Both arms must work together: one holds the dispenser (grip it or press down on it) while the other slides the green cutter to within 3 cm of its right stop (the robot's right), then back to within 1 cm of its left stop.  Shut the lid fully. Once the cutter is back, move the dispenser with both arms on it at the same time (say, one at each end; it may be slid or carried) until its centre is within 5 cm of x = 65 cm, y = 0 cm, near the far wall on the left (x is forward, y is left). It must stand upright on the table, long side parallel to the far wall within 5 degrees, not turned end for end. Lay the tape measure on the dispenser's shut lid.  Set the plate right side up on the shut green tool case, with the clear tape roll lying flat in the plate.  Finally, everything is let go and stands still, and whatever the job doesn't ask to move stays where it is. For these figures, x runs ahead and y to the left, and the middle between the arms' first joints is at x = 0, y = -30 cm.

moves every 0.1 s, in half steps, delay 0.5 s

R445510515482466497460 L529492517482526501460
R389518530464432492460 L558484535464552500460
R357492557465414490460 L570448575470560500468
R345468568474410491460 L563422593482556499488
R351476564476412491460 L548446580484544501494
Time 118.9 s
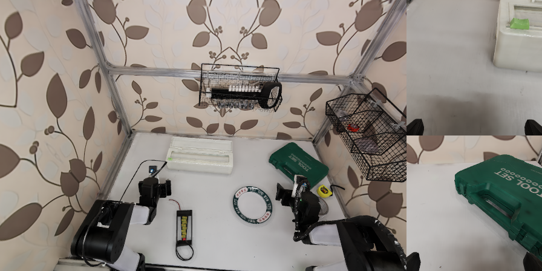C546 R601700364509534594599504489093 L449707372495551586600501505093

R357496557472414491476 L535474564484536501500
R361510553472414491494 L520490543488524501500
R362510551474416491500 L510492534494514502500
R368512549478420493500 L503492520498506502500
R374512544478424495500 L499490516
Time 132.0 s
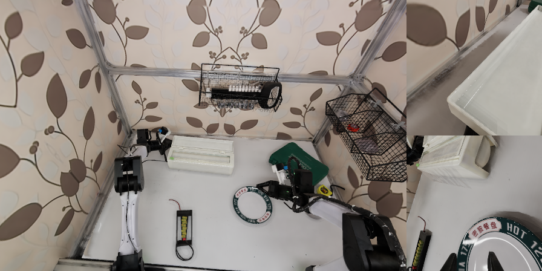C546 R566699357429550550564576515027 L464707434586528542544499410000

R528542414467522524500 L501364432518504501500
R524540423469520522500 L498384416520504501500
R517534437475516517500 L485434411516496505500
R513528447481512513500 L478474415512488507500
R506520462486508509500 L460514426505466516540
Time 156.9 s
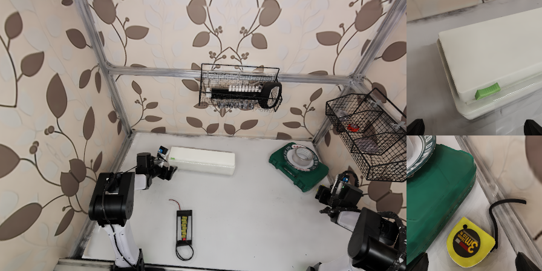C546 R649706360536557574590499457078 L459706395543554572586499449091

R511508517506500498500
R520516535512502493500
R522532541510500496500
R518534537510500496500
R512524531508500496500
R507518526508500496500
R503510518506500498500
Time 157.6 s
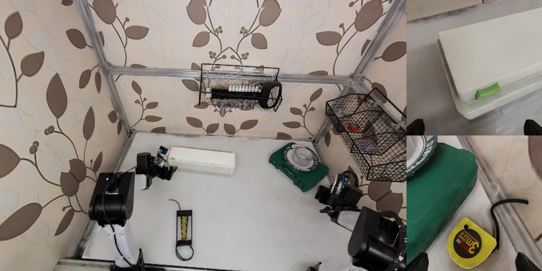C546 R649709361535558573590500457078 L459706395543554572586499449091

R503506510
R500498508504502498460
R498496506504500498460
R498496504502502500475
R498496504502502500475
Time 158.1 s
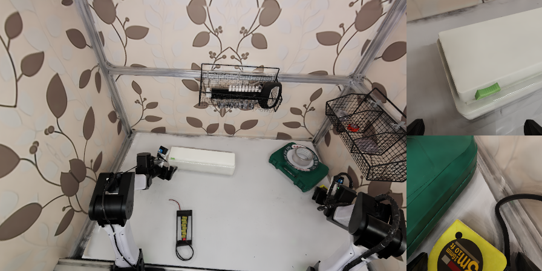C546 R652719365535559573590500457078 L459706395543554572586499449091

R496498500498502500475
R494500496496502502490
R492484492494502504490
R489470489492502506490
R490444491494502504490
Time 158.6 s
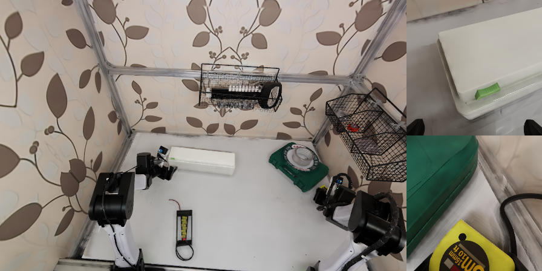C546 R652719365534559573591500458060 L459706395543554572586499449091

R496418500500502500490
R505410512510502494490
R507416518514502491490
R503448512510500494490
R500468506506500496490
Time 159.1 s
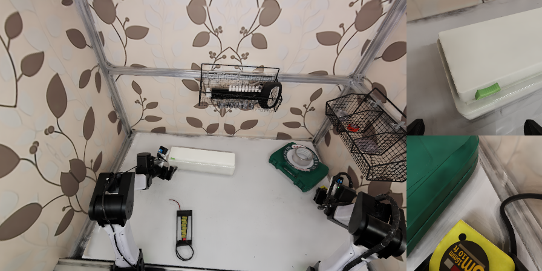C546 R650718363532563570591501458060 L459706395543554572586499449091

R500474506506500498490
R500472508508500496490
R503468510510502496490
R503468510510502494490
R503470510510502496490
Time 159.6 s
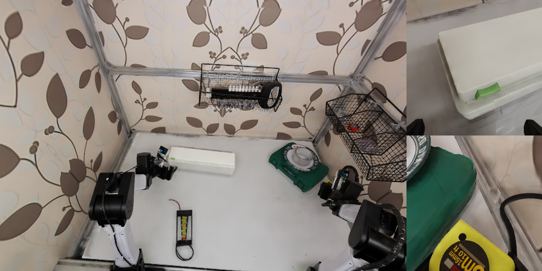C546 R651708365534561572591500457060 L459706395543554572586499449091

R501476510508500496490
R500484508506500498490
R500492506
R502494504
R502496502
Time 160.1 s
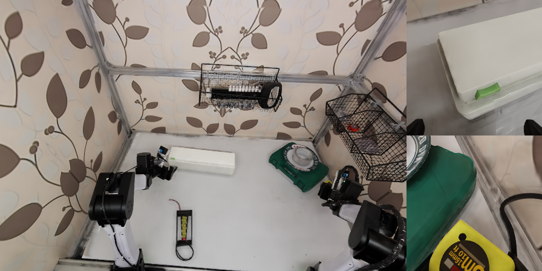C546 R651706365534560572590500457060 L459706395543554572586499449091

hold
hold
hold
hold
R475490485494508502490
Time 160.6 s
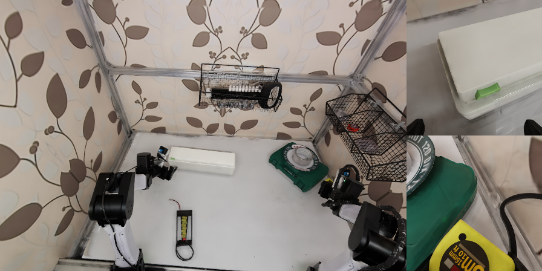C546 R651704365535558574590500457060 L459706395543554572586499449091

R450482468488516505490
R406472469488516505490
R380484466488516505490
R364506471482514507490
R366518473480514505490
R373516480482514503490
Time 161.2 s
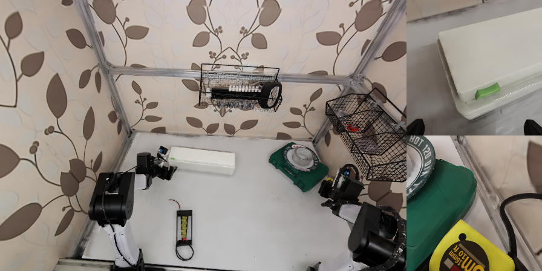C546 R649700366537556574590500455060 L459706395543554572586499449091

R377506490484514499490
R382494504488514497490
R383484518492514494490
R385496524490512495490
R385512526486510493490
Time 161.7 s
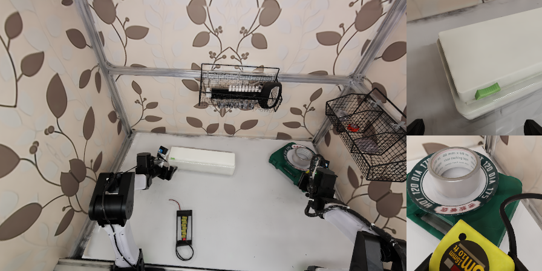C546 R618691367534556575591501458060 L459706395543554572586499449091

R387518528484510491490
R388518534485508489490
R388520538485508489490
R390526540485506487490
R392534542485506485490
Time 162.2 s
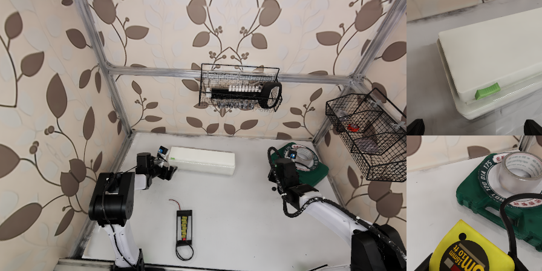C546 R585683376530555578592503462060 L459706395543554572586499449091

R394542541483504483490
R398550541483504483490
R402556539485502483490
R419562530485502481490
R431564524487502481490
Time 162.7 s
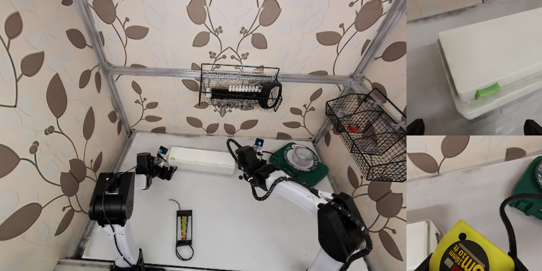C546 R554680388526556579594505465060 L459706395543554572586499449091

R451562517487504481490
R465558514491504482490
R480562509493504484490
R488566507493504486490
R500572502493506486490
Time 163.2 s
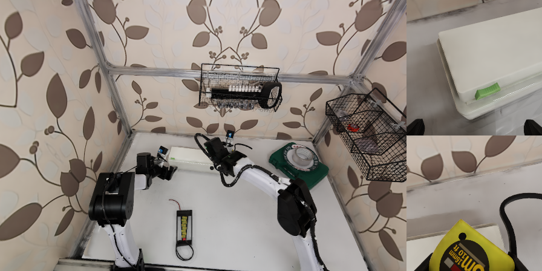C546 R528682400522556580595506469060 L459706395543554572586499449091

R506574500493506486490
R512570495493504484490
R516566493493504482490
R519566489491504482490
R519562489489504481490
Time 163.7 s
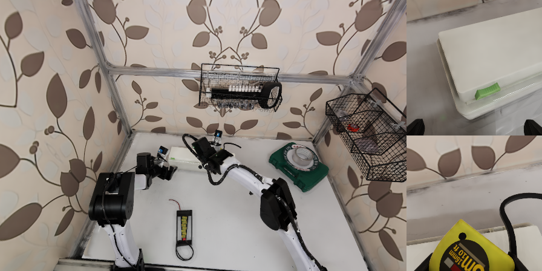C546 R519687404521556580595507470060 L459706395543554572586499449091

R519556489489504481533
R519552489491504482533
R517550489491504482525
R517552489489504483500
R519556487487504481500
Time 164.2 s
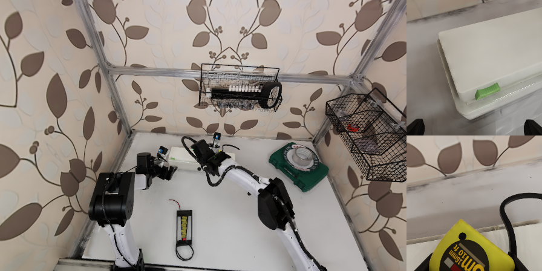C546 R518690404521556580595507470060 L459706395543554572586499449091

R517556487487502483500
R513546487489502485500
R509526490492500490500
R506510494496500494500
hold
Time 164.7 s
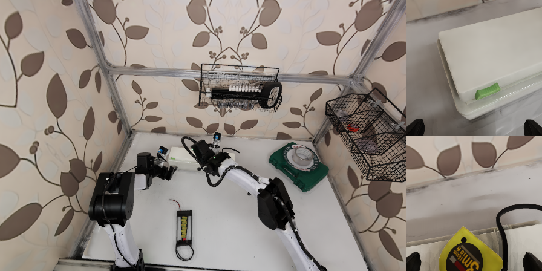C546 R519691404523555580595506469092 L459706395543554572586499449091

hold
hold
R500484492496498496500
R497466486492498494500
R484436493500492500500
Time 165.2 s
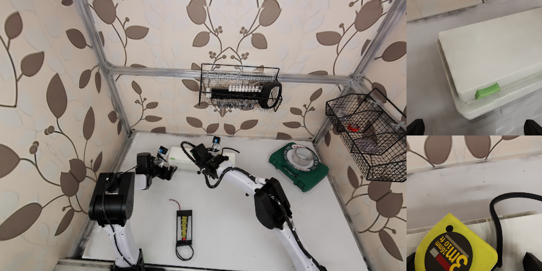C546 R521696403527557578595499468092 L459706395543554572586499449091

R468414504508486510500
R472416505517474513500
R476406507523464519500
R488398501527454523500
R490386506535448528500
R500392502539440528474
R510404501541434528474
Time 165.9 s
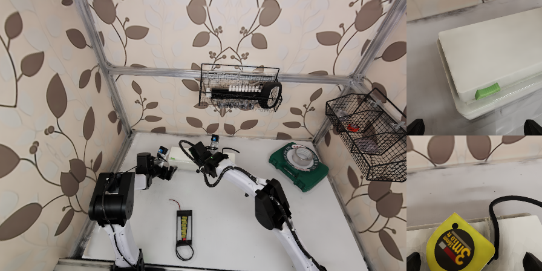C546 R519693401526558577596494472092 L459706395543554572586499449091

R520422493543426524486
R519428487547418524500
R523448483549414522500
R523462481551414519500
R517480489547424518500
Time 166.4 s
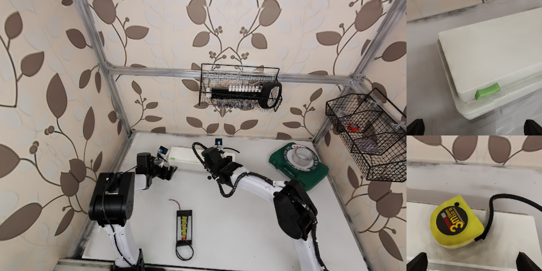C546 R524690394501555583600497501066 L459706395543554572586499449091

R512490493543432516500
R500488504537446514500
R496506506529456511500
R496504506518472509500
R498498508514482509500
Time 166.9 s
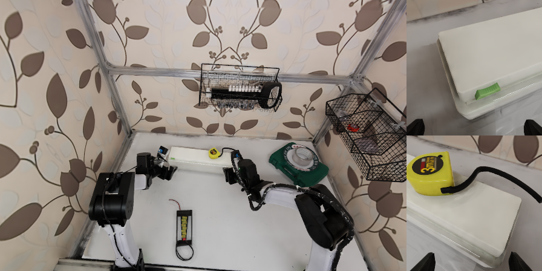C546 R539702387465549580592501540066 L459706395543554572586499449091

R497478510514490509500
R495468512514492509500
R495464510514492507500
R495464510514492507500
R495466510514494507500
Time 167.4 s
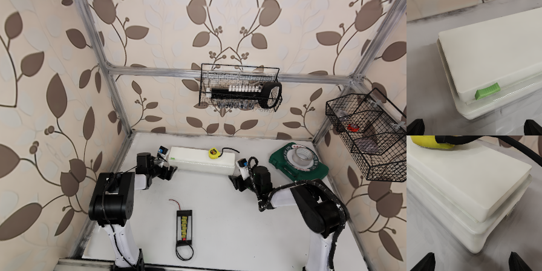C546 R543711387449545574582501557066 L459706395543554572586499449091

R495464510514494507500
R497468510512494507500
R498476506508496506500
R498482504506498504500
R496488502
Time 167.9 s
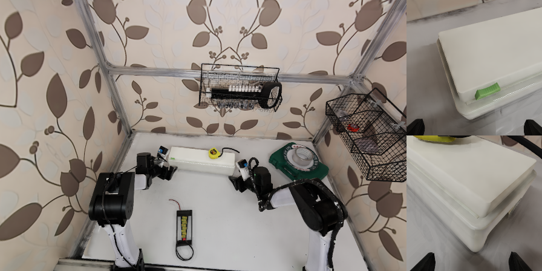C546 R542711387448543573582501558066 L459706395543554572586499449091

R498494502
R498496500
hold
hold
R495502512498502498500 L512500509498502500500
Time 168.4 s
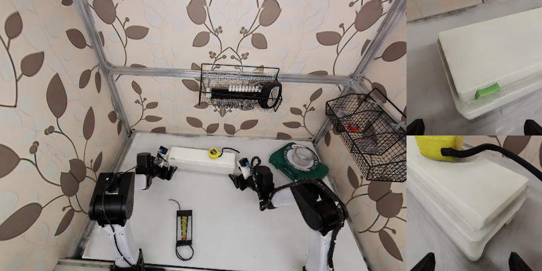C546 R542708389445538574580501560066 L459706395543554572586499449091

R489506523494502498500 L527502519
R484506535 L537502528498506500500
R478514539494504498500 L542504532
R470526532492504496500 L529506529498504500500
R459530526490504497500 L519506527
R443526523492504498500 L503506526496502500500
R433522523492504500500 L491506526
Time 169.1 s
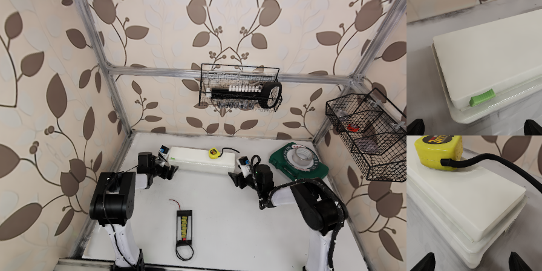C546 R541704392444536575580500560066 L462705397545553571585499447091

R415524520492498500500 L481508527
R401526517492492500500 L475510525496504498500
R393526517492488502500 L467510530496506498500
R389526520492484502500 L463510530496508498500
R387528522492482502500 L460510534496510496500
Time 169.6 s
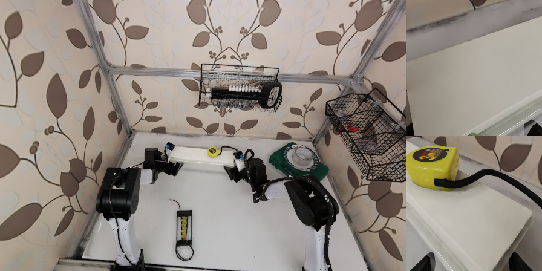C546 R535705400447536577582498557066 L465706403546554571584500446091

R385528522492482502500 L458510534496510496500
R385530522492480502500 L458510534494510494500
R385528522492480502500 L456510534494508494500
R385530522492482502500 L456508536496508494500
R385532518492482502500 L456510536496508496500
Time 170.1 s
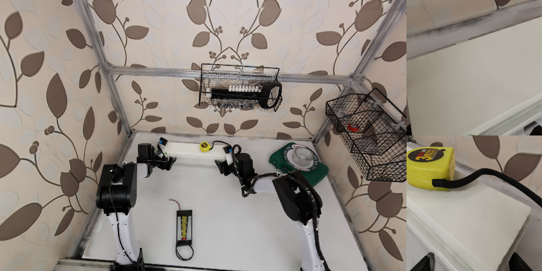C546 R523705410448534578583498556066 L453706411541555573587500451092

R387532514492484502500 L458508536496510496500
R388532512490484503500 L460508536496510496500
R394534505490484503500 L464508534498510494500
R398534501490486501500 L468506532498510494500
R408532493492486500500 L477504527500510496500
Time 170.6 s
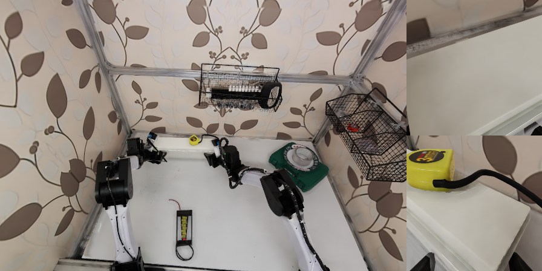C546 R509705422445531577581498559066 L439707420539555574588499453092

R411530488492486500500 L483506523498510496500
R425522482496484502500 L491504516500510496500
R433514477498484504500 L497504512500510496500
R453508472500482504500 L498504502500512496500
R469500472502482506500 L494504498502512496500
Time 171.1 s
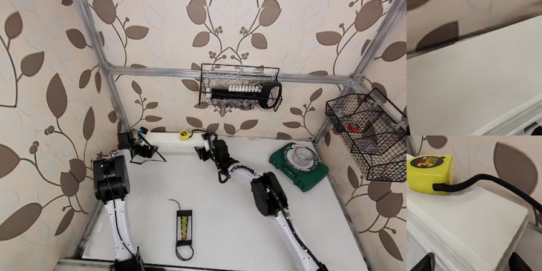C546 R497704431443527577580498560066 L427706429538555574589499454092

R488500471502484506500 L484504491502510498500
R506500468502484504500 L479504487502510498500
R522500467496488502500 L467504482502506498500
R535484476498496500500 L457506480500502498500
R526456491 L467506484
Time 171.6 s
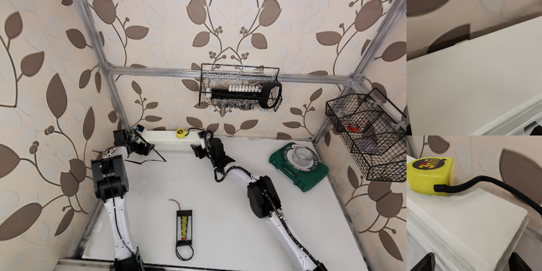C546 R493704434442524578580498560066 L423706431540555573588499453092

R518442505508502506500 L483508489
R506444510510500505500 L498508492
R502458504508500504500 L504506494
R502468502506500504500 L504506494
R502468502 L502506494
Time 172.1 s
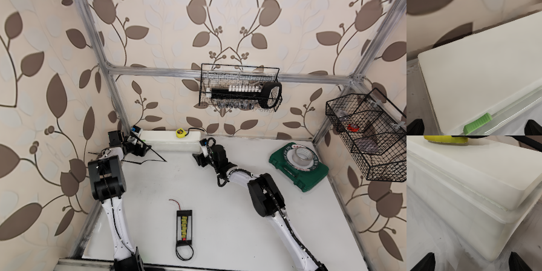C546 R497714426437532571575501566066 L417706429541553574588500452092

R502470504 L502506496
R502474504 L500506496
R502484504 L498504498
R502498502 L498504498
R502506500 L496504500
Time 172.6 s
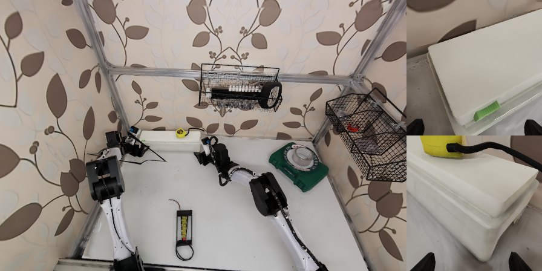C546 R497710426437529572575501566066 L417706429542554573587499451092

R500508500 L496504500
R500508500 L496504500
R500508498 L496504500
R500508500
R500506500
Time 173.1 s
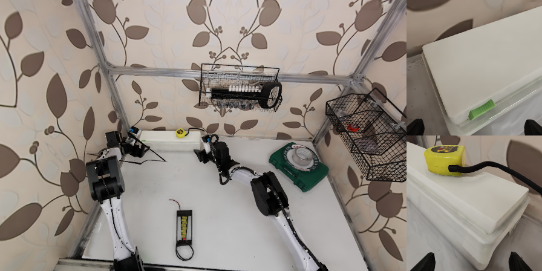C546 R497706427437526573575500566066 L418706428543554573587499450092

R500506500
R500508500
R500506500
R500506500
R519480475504500502500 L493482482504486502500
R538454452508498506500 L486466465510472503500
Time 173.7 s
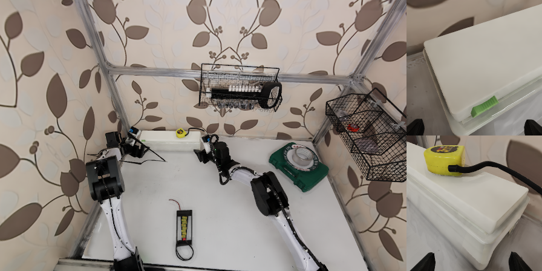C546 R497706427437526573575500566066 L417707428543554573587498450092

R551446431508500504526 L495458436508472502500
R549418437514500507526 L497424434512478505500
R537418448514500507514 L497404444518486509500
R530440454512500505500 L499412446516492507500
R520468467506500504500 L500436454512494505500
R515488477 L500454460508496504500
R507492490502498500500 L501462472506496504500
R504488496 L501462482506496504500
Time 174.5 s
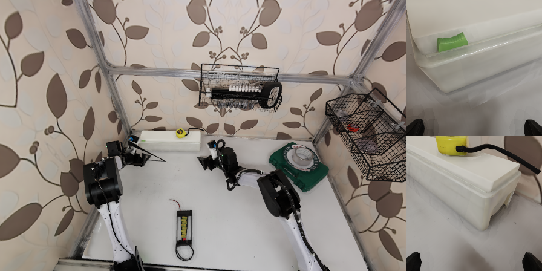C546 R507703414437529572576501565091 L419708414537557574591495459092

R502482498 L500460492508498504500
R500482498 L498462496508498506500
R500482498 L498466496508498504500
R500484498 L498466496508498504500
R500490500 L498466496508498504500
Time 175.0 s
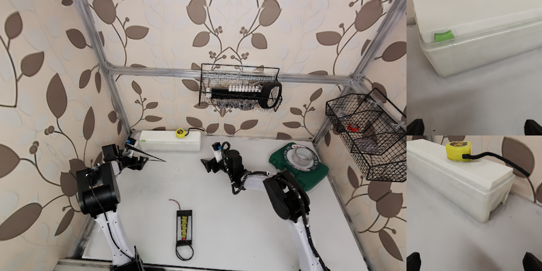C546 R510702410437528572576501565092 L420704406535556575592495460092

L498468500508498504500
L498476504506498504500
L498492502
L498504500
R500504500 L500508498
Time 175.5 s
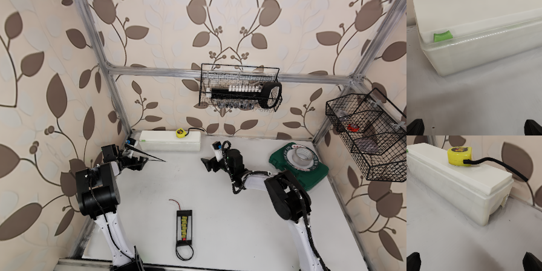C546 R510699410436527572575501566092 L420703405535555576592496460092

R500504500 L500506500
R500504500 L500504500
R500506500
R500504500
R500504500
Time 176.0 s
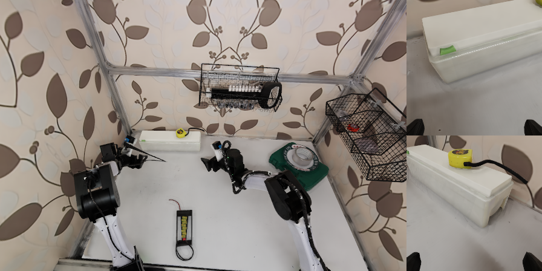C546 R509699410436526572575500566092 L420699406534553578592499461092

R500504500
R500504500
R500504500
R500504500
R500504500
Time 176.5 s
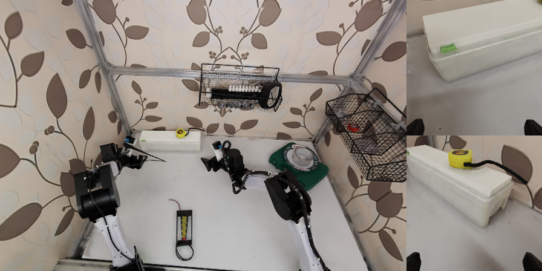C546 R509699410436526572575500566092 L419699406533554578592499461092

R500504500
R500504500
R500504500
R500504500
R500504500
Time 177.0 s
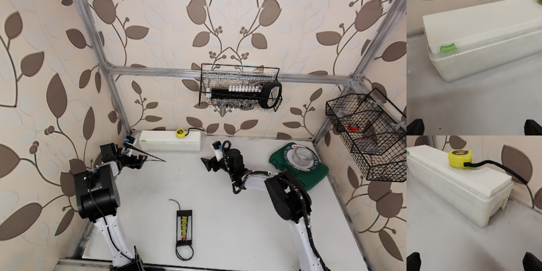C546 R509699410436526572575500566092 L419699406533554578592499461092

done
